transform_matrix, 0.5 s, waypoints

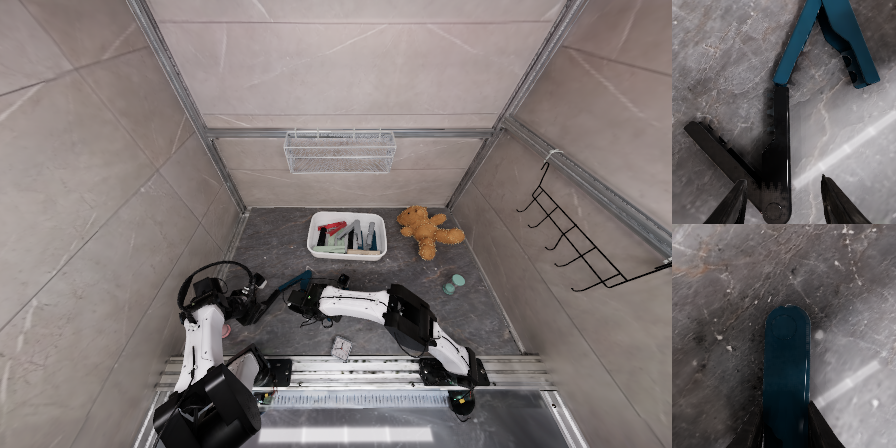R 212 60 27, 41 -28 -87, -55 -84 1, 29. L 190 342 82, 41 -28 -87, -55 -83 1, 50. Camera -47 65 801, 64 0 -76, -1 -100 0
right matrix: 0.729 -0.550 0.408 0.212 -0.473 -0.835 -0.282 0.060 0.495 0.012 -0.869 0.027; gripper: 0.029
left matrix: 0.727 -0.553 0.407 0.190 -0.475 -0.833 -0.283 0.342 0.495 0.012 -0.869 0.082; gripper: 0.050

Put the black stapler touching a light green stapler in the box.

right matrix: 0.779 -0.443 0.445 0.236 -0.378 -0.896 -0.230 0.059 0.501 0.011 -0.866 0.076; gripper: 0.000
left matrix: 0.727 -0.553 0.407 0.190 -0.476 -0.833 -0.283 0.342 0.495 0.012 -0.869 0.082
